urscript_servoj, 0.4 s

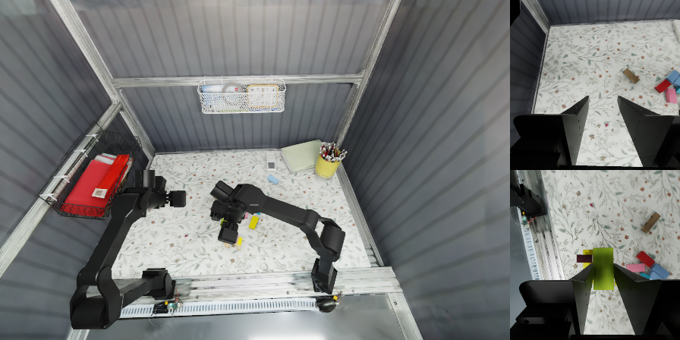R joints 59 100 91 -61 -6 -17, 191 47 179, 8 35 -93, 98 -22 0, 26. L joints -2 66 62 -51 0 0, 297 293 210, 57 -2 -82, -4 -100 0, 44. Camera -129 -53 892, 63 -1 -78, -4 -100 -2
servoj([1.0301, 1.7516, 1.5867, -1.0600, -0.1113, -0.3027]) # right
rq_move(178) # right
servoj([-0.0318, 1.1439, 1.0796, -0.8927, 0.0020, 0.0037]) # left
rq_move(125) # left

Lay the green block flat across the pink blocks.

servoj([1.1115, 1.6779, 1.5226, -1.0528, -0.0982, -0.2197]) # right
rq_move(194) # right
rq_move(122) # left
